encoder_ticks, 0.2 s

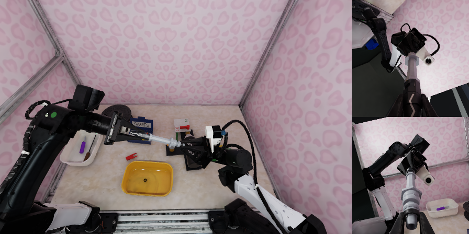R joints 25 53 26 60 -55 41, 169 -73 370, 9 95 31, 98 -3 -21, 20. L joints -19 77 99 -73 69 -94, 183 72 420, -11 -95 -29, 78 -26 56, 22. Camera -105 -28 828, 66 -4 -75, -2 -100 3
2336,2652,2349,2735,1426,2512,20,1828,2923,3172,1213,2833,976,22

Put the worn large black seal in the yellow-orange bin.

2337,2648,2353,2727,1426,2507,0,1828,2923,3172,1213,2833,976,0
